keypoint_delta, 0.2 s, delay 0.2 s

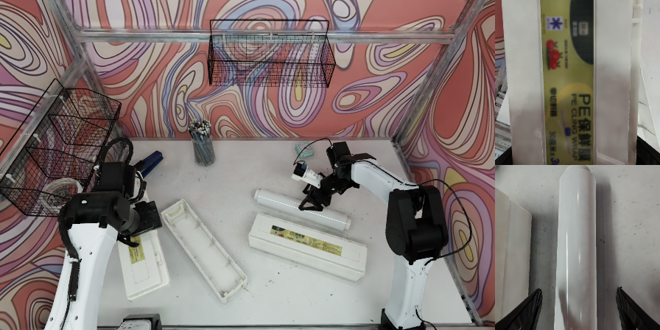R 188 809 521, -59 81 6, 34 18 92, 73. L -281 652 338, -15 93 33, 91 0 41, 88. Camera 880, 0 77 64, 100 0 0

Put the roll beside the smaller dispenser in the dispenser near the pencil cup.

R496526493501501506500499497 L500500500490500495510500505
